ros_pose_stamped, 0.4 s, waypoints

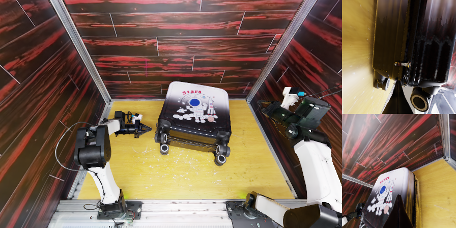R 380 -352 349, 93 25 -28, 2 -77 -64, 0. L 390 189 116, 17 -95 -27, 8 -26 96, 0. Camera -46 58 797, 63 0 -78, 0 -100 -1
right_pose: {position: {x: 0.3800, y: -0.3517, z: 0.3489}, orientation: {x: -0.778, y: 0.181, z: -0.529, w: 0.286}}
right_gripper: {position: 0.0000}
left_pose: {position: {x: 0.3902, y: 0.1890, z: 0.1159}, orientation: {x: 0.791, y: 0.084, z: 0.045, w: 0.604}}
left_gripper: {position: 0.0000}

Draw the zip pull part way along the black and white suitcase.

right_pose: {position: {x: 0.3798, y: -0.3515, z: 0.3491}, orientation: {x: -0.778, y: 0.181, z: -0.530, w: 0.286}}
left_pose: {position: {x: 0.3883, y: 0.1903, z: 0.1226}, orientation: {x: 0.774, y: 0.072, z: 0.050, w: 0.627}}
